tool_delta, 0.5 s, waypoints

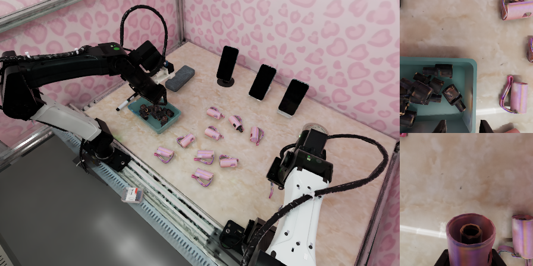R 251 627 277, 11 93 34, 87 7 -49, 31. L -141 590 567, 35 91 21, 74 -13 -66, 28. Camera 733, 0 81 58, 100 0 0

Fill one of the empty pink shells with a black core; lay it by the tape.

R461531555492468503469 L479441491514472492501
